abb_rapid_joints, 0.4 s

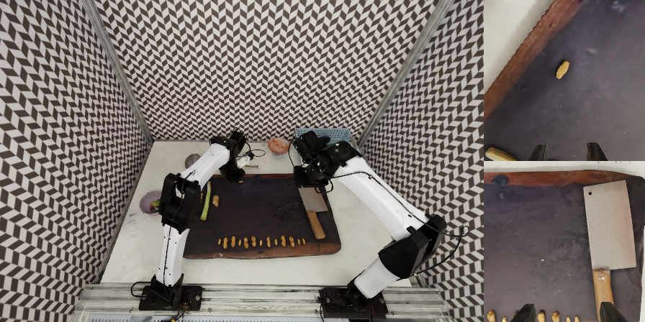R joints 31 96 100 -76 10 27, 325 -141 233, 33 1 -94, 4 -100 0, 50. L joints -25 124 111 -68 1 21, 419 110 108, 14 -9 -99, -72 -69 -4, 29. Camera -101 74 865, 63 0 -77, 1 -100 1
T_ROB_R: MoveAbsJ [31.0,95.8,99.7,-75.8,9.5,27.2], vmax, fine, tool0;
T_ROB_R: g_MoveTo 49.8;
T_ROB_L: MoveAbsJ [-24.9,123.8,111.3,-67.6,1.3,21.4], vmax, fine, tool0;
T_ROB_L: g_MoveTo 29.3;

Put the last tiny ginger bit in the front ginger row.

T_ROB_R: g_MoveTo 49.6;
T_ROB_L: MoveAbsJ [-24.3,131.2,120.0,-68.9,5.1,33.0], vmax, fine, tool0;
T_ROB_L: g_MoveTo 28.1;
